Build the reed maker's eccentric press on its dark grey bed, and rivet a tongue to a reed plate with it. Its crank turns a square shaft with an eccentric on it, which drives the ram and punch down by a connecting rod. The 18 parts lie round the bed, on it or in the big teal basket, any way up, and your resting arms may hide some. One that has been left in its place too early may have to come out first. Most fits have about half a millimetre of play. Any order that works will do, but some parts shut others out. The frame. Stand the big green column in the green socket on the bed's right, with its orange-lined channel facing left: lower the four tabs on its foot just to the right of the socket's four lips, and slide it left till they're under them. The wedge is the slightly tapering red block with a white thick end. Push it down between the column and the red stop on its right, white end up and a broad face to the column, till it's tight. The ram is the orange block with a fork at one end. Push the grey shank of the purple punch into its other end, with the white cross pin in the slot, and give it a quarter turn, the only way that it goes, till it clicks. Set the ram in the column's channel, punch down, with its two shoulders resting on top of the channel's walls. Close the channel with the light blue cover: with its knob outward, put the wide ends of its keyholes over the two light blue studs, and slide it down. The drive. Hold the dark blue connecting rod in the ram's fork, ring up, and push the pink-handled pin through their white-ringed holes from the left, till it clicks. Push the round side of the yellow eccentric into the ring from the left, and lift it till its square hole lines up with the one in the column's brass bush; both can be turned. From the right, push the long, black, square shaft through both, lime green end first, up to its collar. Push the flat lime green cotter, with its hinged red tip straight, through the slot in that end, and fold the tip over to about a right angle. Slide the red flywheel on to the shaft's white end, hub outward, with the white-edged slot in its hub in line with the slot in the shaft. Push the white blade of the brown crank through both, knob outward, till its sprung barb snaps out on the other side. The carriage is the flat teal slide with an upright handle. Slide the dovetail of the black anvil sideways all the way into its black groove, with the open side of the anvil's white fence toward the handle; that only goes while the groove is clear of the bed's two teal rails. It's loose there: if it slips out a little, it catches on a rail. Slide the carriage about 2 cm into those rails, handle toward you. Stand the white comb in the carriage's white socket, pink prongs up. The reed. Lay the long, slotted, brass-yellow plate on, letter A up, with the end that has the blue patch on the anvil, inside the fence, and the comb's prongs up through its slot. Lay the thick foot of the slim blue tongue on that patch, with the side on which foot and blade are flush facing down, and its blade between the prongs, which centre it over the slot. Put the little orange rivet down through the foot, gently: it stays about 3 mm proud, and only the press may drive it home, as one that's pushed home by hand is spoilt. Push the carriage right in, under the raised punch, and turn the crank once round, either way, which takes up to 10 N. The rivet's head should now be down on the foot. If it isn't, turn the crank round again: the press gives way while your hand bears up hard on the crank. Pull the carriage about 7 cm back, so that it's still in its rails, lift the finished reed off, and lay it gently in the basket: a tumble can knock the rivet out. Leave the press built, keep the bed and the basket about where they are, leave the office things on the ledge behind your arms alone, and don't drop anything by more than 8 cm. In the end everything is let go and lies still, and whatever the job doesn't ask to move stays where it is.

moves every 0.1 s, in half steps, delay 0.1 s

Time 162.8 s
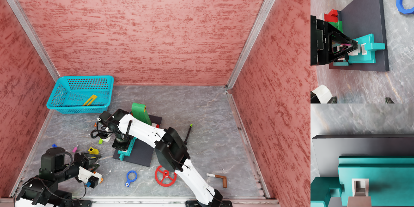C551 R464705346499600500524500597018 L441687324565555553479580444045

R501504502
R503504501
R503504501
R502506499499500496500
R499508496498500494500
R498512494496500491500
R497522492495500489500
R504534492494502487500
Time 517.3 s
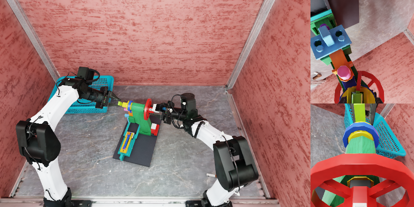C551 R496667377410525536520450585028 L458666387576563517520452586027

R494500499488500501490 L478446467498506489500
R494500499474500505490 L462432472503506491500
R494500499464500507490 L471434478506506491500
R494500499456500510490 L489446476507508493500
R494500499454498511490 L507464474503508493500
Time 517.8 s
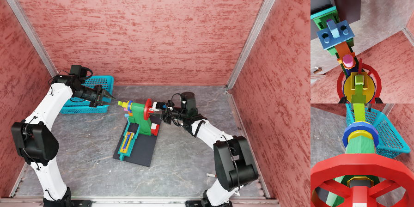C551 R496667377410528533521461590028 L451661386577562517518454587027

R496498501453498512490 L511468476503508493500
R496498501453498512490 L513466480504508492500
R496498501453498512490 L511466481504506492500
R496498501457498511490 L509468485504506492500
R495496503459500510490 L505472489506504494500
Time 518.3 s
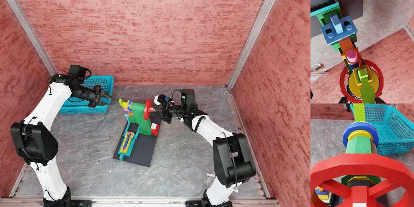C551 R496667377408530525523489597028 L451659383578561515519454587027

R497496502469500508490 L504482495
R501496502482500505490 L503496498
R501496502491500504514
R499496503495498503513 L499506503
R501498502497498502510 L499506503
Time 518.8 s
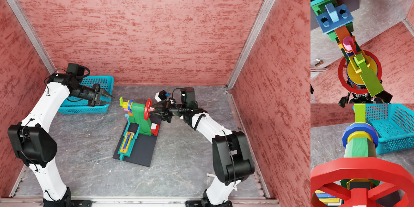C551 R495664378407528523523497597040 L452656383579559515520452585027

R511518498490500499500 L499506503
R516532495483500497500 L499506503
R516534495483500497500 L499506503
R524532489483500497500 L499506503
R529526486486500497500 L499504503
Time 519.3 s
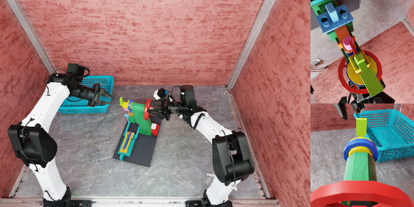C551 R494663377406527521522498598040 L452656382579559515520452585027

R539518486489500498500 L499506503
R544512483491500497500 L499506503
R542506480493500497500 L499504503
R530502480 L500506500
R524494479 L500506500
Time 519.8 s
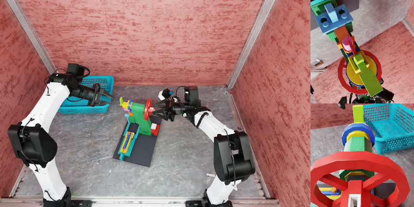C551 R500665377407529521523503597040 L452656383579559515520451585027

R524490479 L500506500
R528488481 L500506500
R529488483 L500506500
R527486482 L500506500
R524486482 L500504500
